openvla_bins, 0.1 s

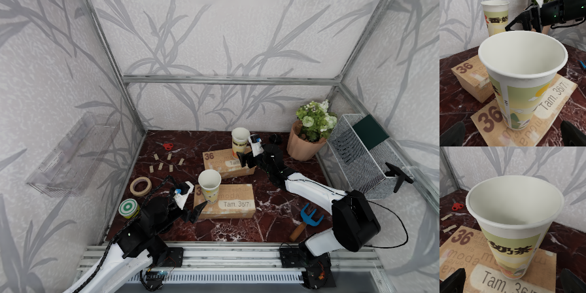R 130 18 859, -46 -41 78, 87 -37 32, 94. L -94 192 699, 64 -33 70, 74 51 -44, 94. Camera 879, 1 -65 -76

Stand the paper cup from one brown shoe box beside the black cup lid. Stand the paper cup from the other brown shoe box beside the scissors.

124 120 132 128 128 128 255 134 127 129 128 128 129 255
